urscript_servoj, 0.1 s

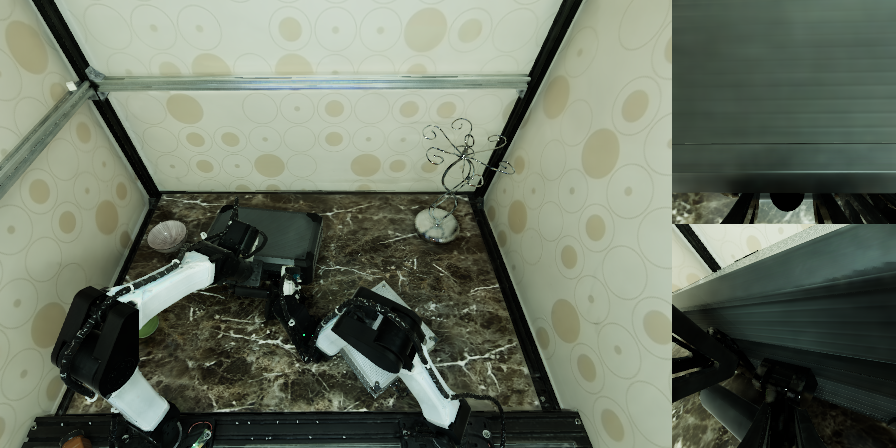R joints 59 126 56 51 27 34, 346 103 51, 83 48 -30, 33 -84 -42, 17. L joints -27 97 66 -36 -7 -15, 363 164 88, 41 -5 -91, -14 -99 -1, 40. Camera -120 -54 892, 64 -1 -77, -1 -100 1
servoj([1.0299, 2.1993, 0.9835, 0.8936, 0.4678, 0.5990]) # right
rq_move(210) # right
servoj([-0.4630, 1.6891, 1.1530, -0.6289, -0.1206, -0.2538]) # left
rq_move(148) # left

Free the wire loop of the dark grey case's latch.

servoj([1.0245, 2.1963, 0.9782, 0.9102, 0.4546, 0.5911]) # right
rq_move(255) # right
servoj([-0.4611, 1.6939, 1.1636, -0.6090, -0.1175, -0.2469]) # left
rq_move(149) # left
